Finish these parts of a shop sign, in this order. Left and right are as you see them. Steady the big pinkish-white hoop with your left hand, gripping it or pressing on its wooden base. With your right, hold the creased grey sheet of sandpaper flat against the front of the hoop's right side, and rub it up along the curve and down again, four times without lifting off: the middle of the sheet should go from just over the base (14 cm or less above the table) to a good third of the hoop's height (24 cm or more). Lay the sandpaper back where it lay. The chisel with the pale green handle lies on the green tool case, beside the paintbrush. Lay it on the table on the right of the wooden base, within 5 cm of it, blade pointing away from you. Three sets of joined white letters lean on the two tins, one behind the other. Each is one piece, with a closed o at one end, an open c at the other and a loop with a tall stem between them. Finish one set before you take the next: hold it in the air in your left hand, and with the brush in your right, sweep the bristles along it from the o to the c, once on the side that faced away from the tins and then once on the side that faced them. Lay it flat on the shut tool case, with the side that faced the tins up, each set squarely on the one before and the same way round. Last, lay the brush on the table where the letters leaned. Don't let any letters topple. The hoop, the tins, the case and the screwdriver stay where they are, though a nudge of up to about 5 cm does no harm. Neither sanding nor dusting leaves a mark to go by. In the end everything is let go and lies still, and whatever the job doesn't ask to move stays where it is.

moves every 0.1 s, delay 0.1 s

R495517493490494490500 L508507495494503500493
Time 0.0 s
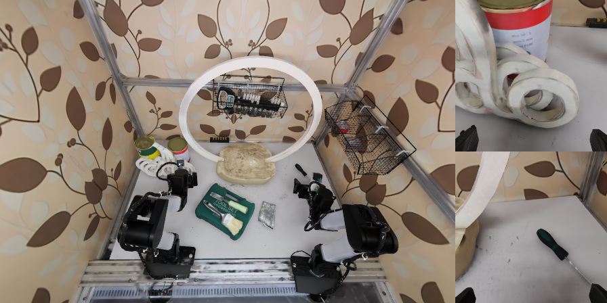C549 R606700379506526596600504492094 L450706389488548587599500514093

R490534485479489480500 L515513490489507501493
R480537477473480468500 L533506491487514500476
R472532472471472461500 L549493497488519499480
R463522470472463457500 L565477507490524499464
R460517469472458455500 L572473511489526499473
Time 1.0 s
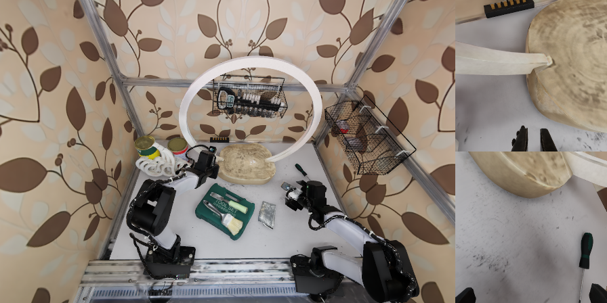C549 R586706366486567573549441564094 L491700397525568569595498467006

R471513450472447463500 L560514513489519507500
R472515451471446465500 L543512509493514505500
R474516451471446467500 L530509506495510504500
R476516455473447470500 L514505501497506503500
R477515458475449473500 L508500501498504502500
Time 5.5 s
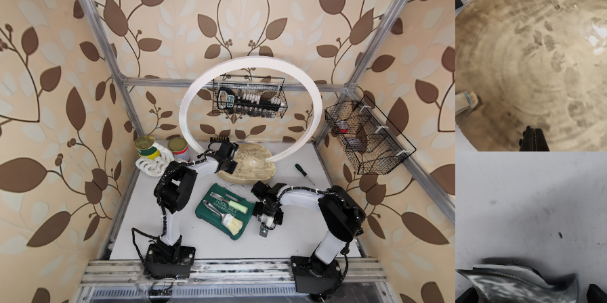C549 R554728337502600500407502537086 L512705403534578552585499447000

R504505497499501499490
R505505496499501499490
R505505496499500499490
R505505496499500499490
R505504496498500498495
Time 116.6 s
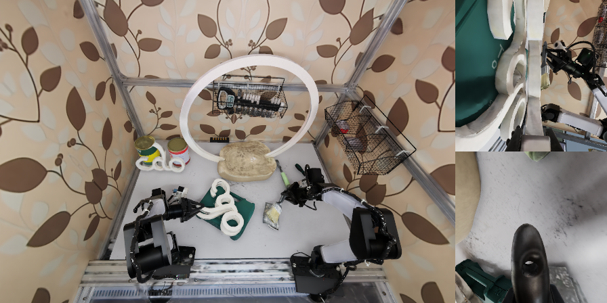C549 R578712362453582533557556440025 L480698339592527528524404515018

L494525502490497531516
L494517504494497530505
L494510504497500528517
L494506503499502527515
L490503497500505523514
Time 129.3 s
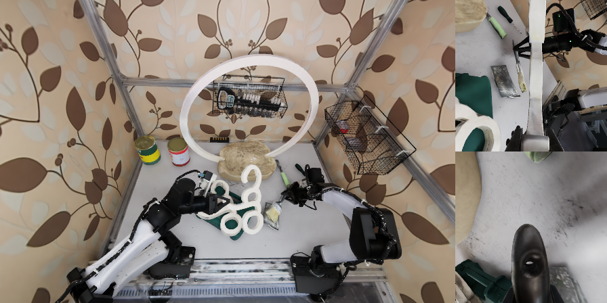C549 R579712362454582533557556440025 L506665332590533529544425450017

hold
hold
hold
hold
R490497499499501502507
R480493498498502504500
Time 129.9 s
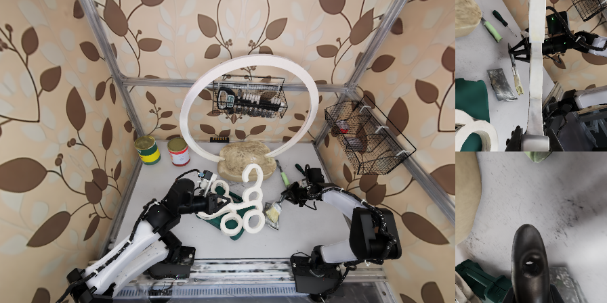C549 R578712362454582533557556440025 L506664331591531529542425448017

R458488493496499506500
R438484487494495508500
R438482482493494507500
R449482478493495506500
R474482483492497502500
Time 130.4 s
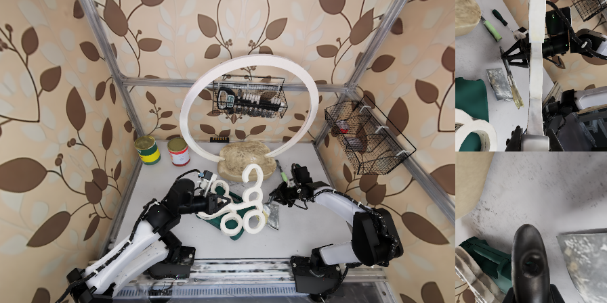C549 R558706357445580524559558443025 L506664331591531528542425449017

R492483488492498500500
R501473508493499499500
R504466521493499499500
R503460536493499500500
R504458542492500501500 L499504500
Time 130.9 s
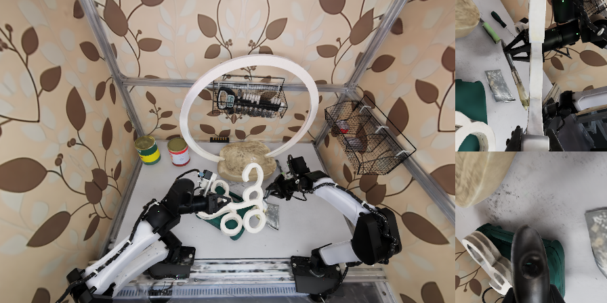C549 R556694362445581522560556443025 L506663332591530529541425449017

R503460540490499501500 L499504500
R503462538489499500500 L499504500
R503463535488498501500 L499503500
R503464534487498501500 L499503500
R504470532490498501500 L499502500
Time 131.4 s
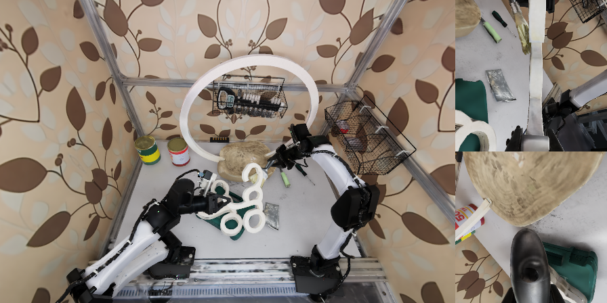C549 R557670389446581523559556441025 L506664332591530529542425449017

R504475531493498502500 L500502500
R509487526499498503500 L500502499
R513496525505497503500
R527516513506498502500
R538527509508499501500 L501496501
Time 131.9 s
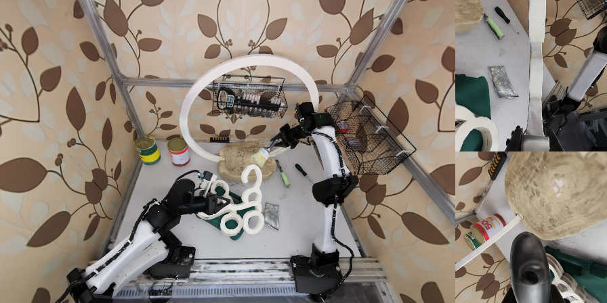C549 R562660404444578529557561445025 L506665331590533528543425450017

R548530490511504499500 L501496501
R553515477517508497500 L501495501
R544495452522512496500 L501496501
R537482440525515494500 L501496501
R528482429524517492500 L501496500
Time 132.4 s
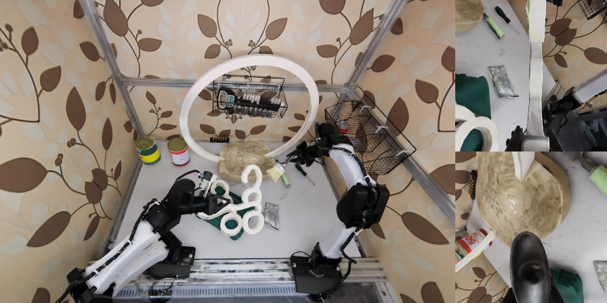C549 R582673388450578538552561441025 L506665331590533528543425450017

R525486427522519491500 L501496500
R519498429517524490500 L501497500
R514509429513528490500 L500498500
R504513435512530490500
R497513440512530491500
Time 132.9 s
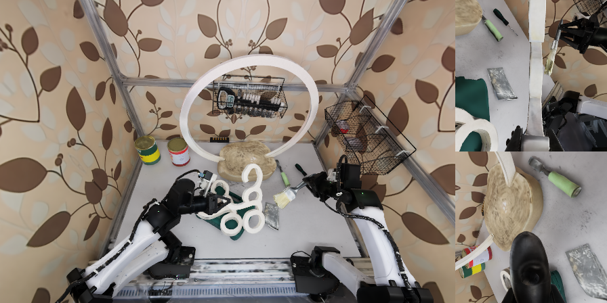C549 R588669352472569567547571447025 L506664331590532529542425449017

R488510456511522494500
R487510468510518495500
R483510488506512497500
R476505499505506499500
R481494523505505500500
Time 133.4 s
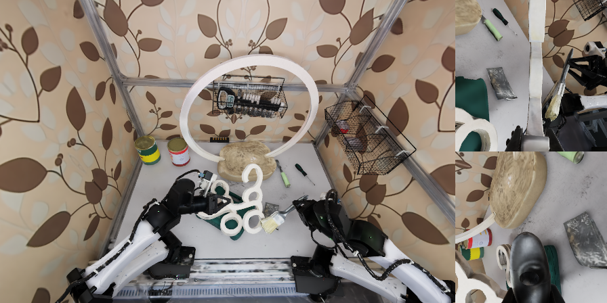C549 R572671331473561575551575457025 L506664331591532528542425449017

R480486537504500500500
R485471555505499501500
R488457565505497502500
R489449572506498503500 L500500498
R489449572506498503500 L500501498
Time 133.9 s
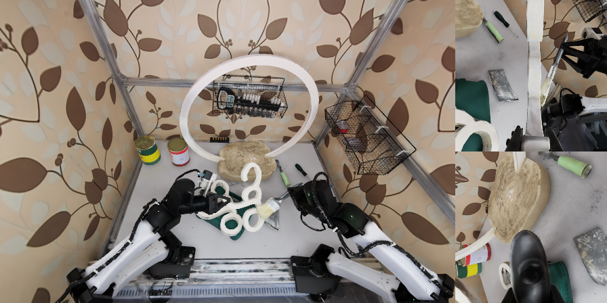C549 R571665350481564575550572451025 L506664332590531529543425449017

R490454570504497502500 L500501498
R492457569503498502500 L501501497
R494454569504500503500 L501501497
R495457567504500502500 L500501498
R496466552504500501500
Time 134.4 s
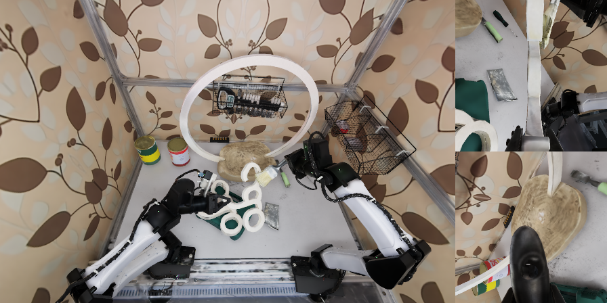C549 R568648378481564575548572451025 L506664332590531529542425449017

R497473539505501502500
R498484521504501501500
R499491513503501501500
R499498509
R499501508 L499501503
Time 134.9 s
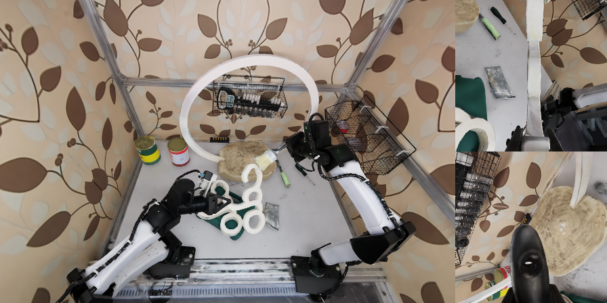C549 R567641385480561577547575453025 L506664331591531527541424449017

R499501508 L499500504
R499501508 L499500503
R499500507 L499500503
R499498505 L500500503
R499496503 L500500503
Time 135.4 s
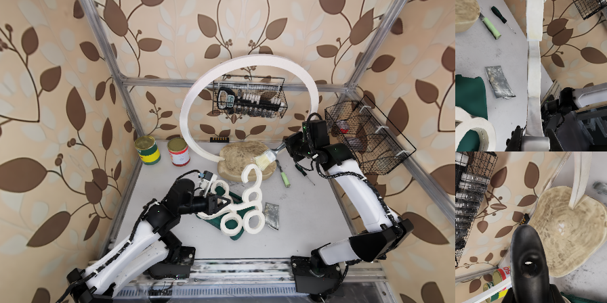C549 R567642387480562576548574452025 L506664331591532527542424449017

R500496502 L500499502
R500497501
hold
hold
hold
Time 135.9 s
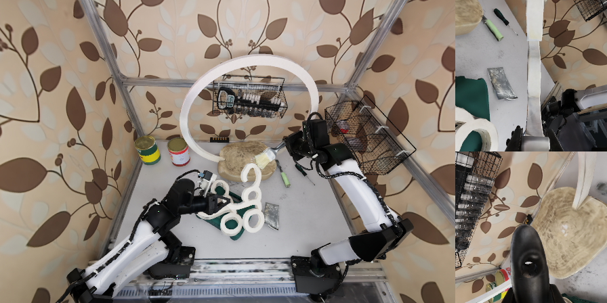C549 R567641387480560577547575453025 L506665331590532529543425450017

hold
R503499499500501498490 L501499496499503499490
R505499499 L503498491497506498490
R507497498501501497490 L499503486492509496490
R507497498501501496490 L494508483487511495490
R507495497501500496490 L481521489481507494490
R507495497501500496490 L472533493476504494490
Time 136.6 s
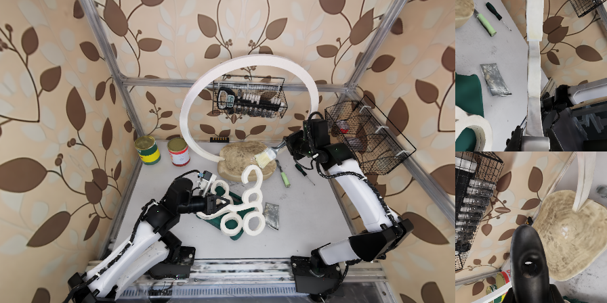C549 R568640388482560578547575454025 L504665331593529523537420452017

R506496497501500497490 L465543497473500494490
R504499496500500497490 L464545496473499493490
R503500495 L467540497474499491490
R503500495 L470534498474499489490
R503500496 L476527499475499487490
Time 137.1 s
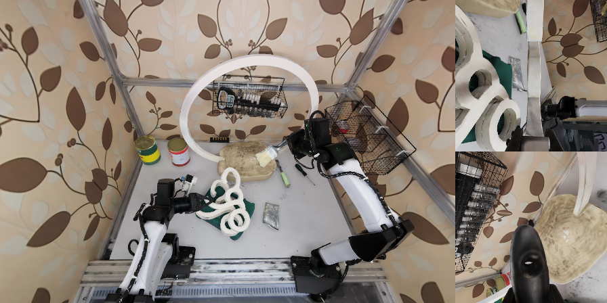C549 R569639388483559579548575454025 L486683339589533530539409485017

R502500496 L480518501478498485490
R502500496 L487509500487498488490
R501499496 L491507500492498490490
R501499498 L498505496496499493490
L500506494496500495490
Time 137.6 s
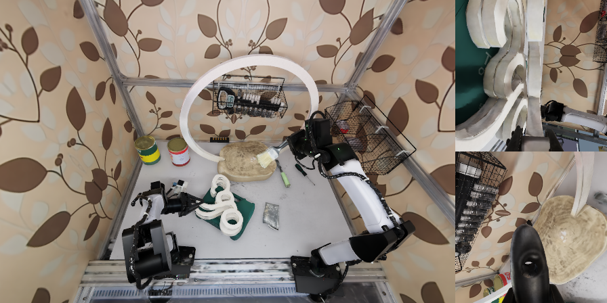C549 R570639387484559579549574455025 L479692342592529527527404508017

R500502500 L502505493496500496490
R499502501 L502506491495500496490
R499502501 L502505491494499496490
R500502501 L502504491494499497490
R500502501 L502504491495499497490
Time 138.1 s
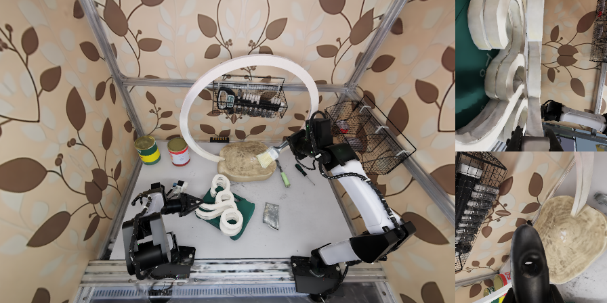C549 R570639387484559579549574455025 L479693342593527527526404507017

L502503492494500498490
R499502501 L502503491494500498490
R499502501 L501502492494500498490
L501502493494500498490
R500502501 L502502493495500499490
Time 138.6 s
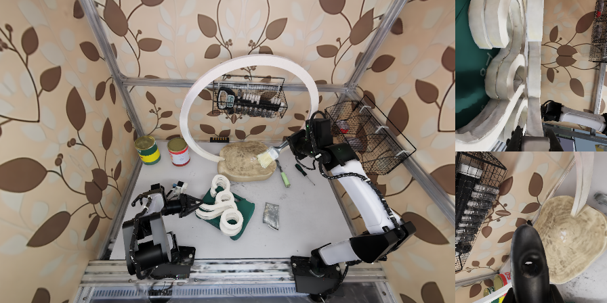C549 R570639387484559579549574455025 L479693342593526527525403507017

L502501495496500499490
L501500497
hold
hold
hold
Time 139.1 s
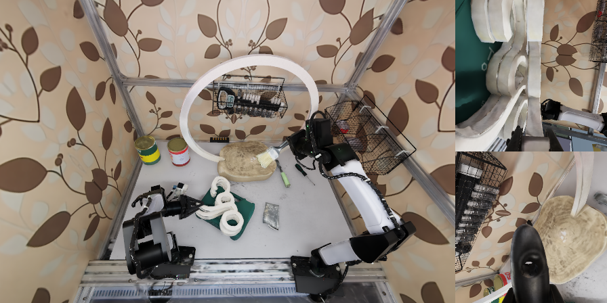C549 R570639387484559579549574455025 L479694340593526526524403509017

hold
L500503501497499500490
L499506502495499501490
L497512502492498506490
L496518502489497510490
L495521502489496518514
L494525502489496526500
